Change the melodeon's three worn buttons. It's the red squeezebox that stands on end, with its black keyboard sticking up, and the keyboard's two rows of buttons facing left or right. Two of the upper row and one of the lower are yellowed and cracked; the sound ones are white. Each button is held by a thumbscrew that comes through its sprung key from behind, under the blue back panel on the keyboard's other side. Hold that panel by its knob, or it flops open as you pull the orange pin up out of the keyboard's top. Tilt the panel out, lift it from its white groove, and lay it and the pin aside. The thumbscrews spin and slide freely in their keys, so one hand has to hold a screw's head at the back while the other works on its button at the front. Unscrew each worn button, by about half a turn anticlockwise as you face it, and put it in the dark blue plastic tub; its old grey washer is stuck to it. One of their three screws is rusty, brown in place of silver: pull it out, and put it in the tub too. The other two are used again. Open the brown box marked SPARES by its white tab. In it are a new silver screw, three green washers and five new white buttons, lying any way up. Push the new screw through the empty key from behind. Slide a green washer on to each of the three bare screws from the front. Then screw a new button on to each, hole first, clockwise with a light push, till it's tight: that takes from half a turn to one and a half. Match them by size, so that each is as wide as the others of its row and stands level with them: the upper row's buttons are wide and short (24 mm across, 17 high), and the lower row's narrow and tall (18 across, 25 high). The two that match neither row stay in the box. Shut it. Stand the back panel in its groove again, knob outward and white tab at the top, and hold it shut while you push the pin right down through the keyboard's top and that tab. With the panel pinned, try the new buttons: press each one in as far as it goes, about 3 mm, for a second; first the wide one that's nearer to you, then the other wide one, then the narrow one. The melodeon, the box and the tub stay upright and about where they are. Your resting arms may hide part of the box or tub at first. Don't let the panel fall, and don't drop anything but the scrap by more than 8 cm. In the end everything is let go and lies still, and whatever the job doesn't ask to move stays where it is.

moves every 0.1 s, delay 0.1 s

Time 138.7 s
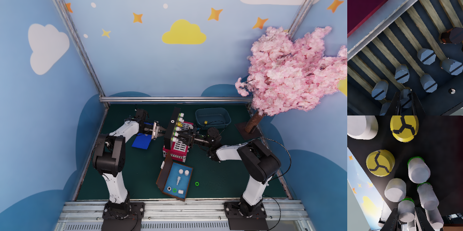C549 R505679371404498528488592464024 L498678374599513492514439578015

R500500500500500500490 L502499499
L502499499
L502499499
L502500499
L502499499
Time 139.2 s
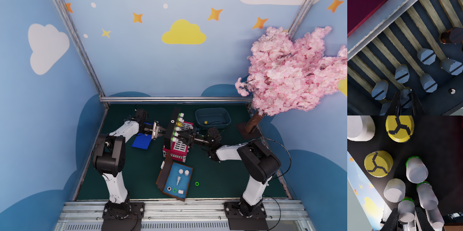C549 R505679370404498528487592462024 L498678374599513492514439578015

L502499499
L502499499
hold
L502499499
L502499499
hold
L502499499523504498500
L501499499546507495500
L500499499565510493500
L499499499574511492500
